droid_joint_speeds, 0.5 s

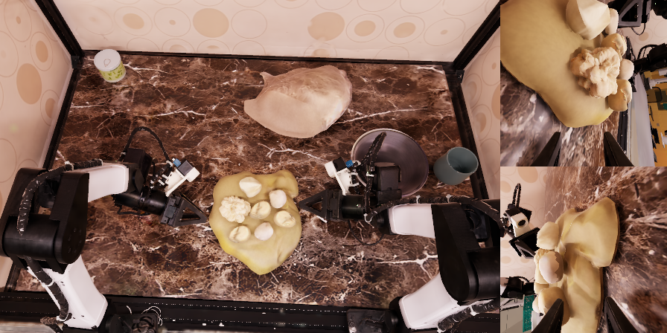R joints 10 99 29 13 -59 20, 274 -137 42, 21 88 -44, 17 -47 -86, 42. L joints -8 113 52 -39 63 39, 251 123 43, -18 -88 -44, -54 -29 79, 41. Camera -2 8 866, 42 -1 -91, -1 -100 0

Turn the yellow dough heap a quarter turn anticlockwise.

[0.00, 0.00, -0.01, 0.02, 0.01, 0.02, 0.55, 0.00, -0.01, -0.01, 0.02, 0.00, -0.02, 0.56]
